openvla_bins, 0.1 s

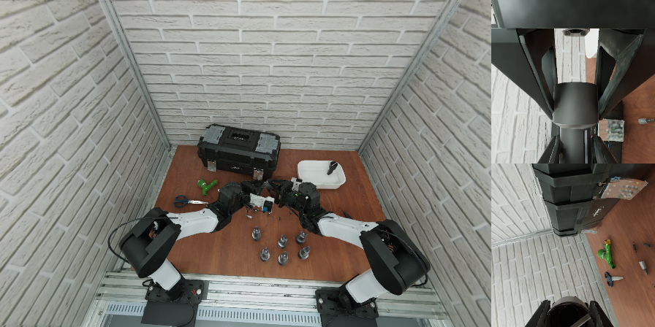R 102 89 821, -67 -41 62, -1 84 54, 37. L 62 91 817, 69 -38 62, -2 84 54, 24. Camera 870, -1 -64 -77

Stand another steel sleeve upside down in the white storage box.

128 128 128 128 128 128 0 128 128 128 128 128 128 0
